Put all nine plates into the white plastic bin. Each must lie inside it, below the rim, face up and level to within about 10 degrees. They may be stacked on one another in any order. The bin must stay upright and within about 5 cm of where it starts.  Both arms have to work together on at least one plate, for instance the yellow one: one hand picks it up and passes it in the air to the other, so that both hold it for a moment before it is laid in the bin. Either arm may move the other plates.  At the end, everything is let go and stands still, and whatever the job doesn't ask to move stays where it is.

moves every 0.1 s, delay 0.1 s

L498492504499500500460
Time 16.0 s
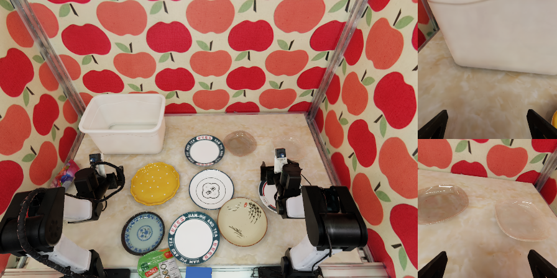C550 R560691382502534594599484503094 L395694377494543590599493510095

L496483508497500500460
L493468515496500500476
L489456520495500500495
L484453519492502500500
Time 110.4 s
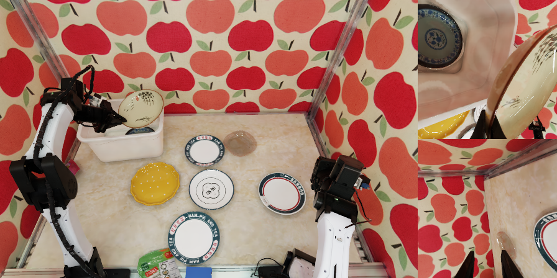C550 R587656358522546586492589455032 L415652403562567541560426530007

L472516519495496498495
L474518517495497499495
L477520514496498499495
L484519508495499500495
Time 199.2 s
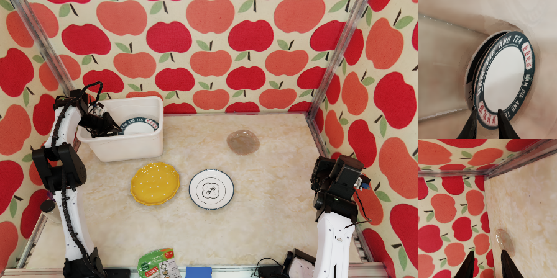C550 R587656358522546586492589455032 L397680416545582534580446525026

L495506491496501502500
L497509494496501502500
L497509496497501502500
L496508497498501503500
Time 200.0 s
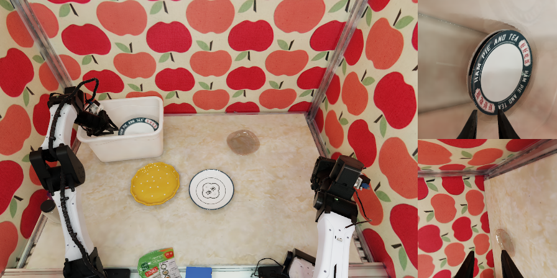C550 R587656358522546586492589455032 L396678413544584532581448525026

L498503501
L499501501
L499501502
hold
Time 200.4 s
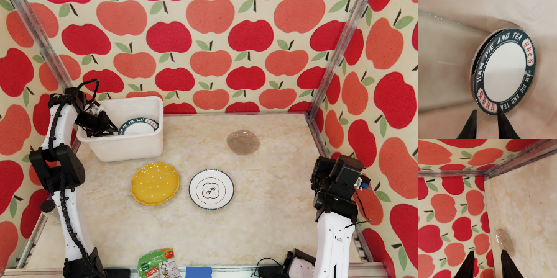C550 R587656358522546586492589455032 L395678413543584532582448525026

hold
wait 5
L500502501
L500503500
L501502500
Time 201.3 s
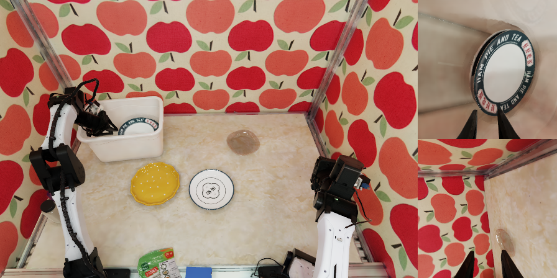C550 R587656358522546586492589455032 L395678413543584532582448525026

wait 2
L503493502503500498508
L505484504506500497508
L510468506510501495500
L514452505514501494500
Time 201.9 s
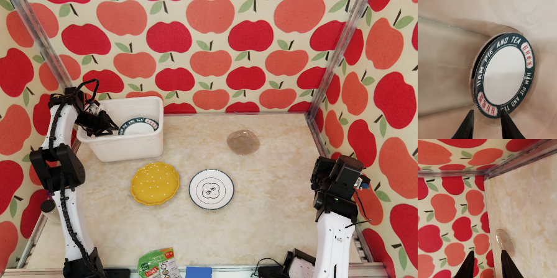C550 R587656358522546586492589455032 L395678415544583534582448524033

L519434494516501494500
L523419481516500494500
L520431482513500496500
L517446477509499496500
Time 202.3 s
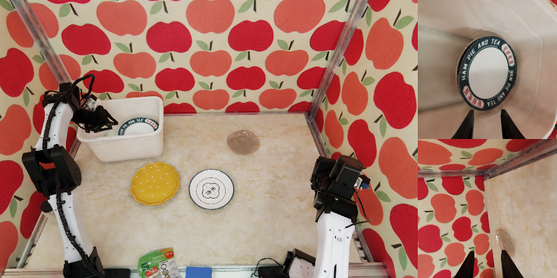C550 R587656358522546586492589455032 L398666412546578542580443519033

L516466470503499496500
L518477460499498495500
L515476471501499496500
L515475469502498497500
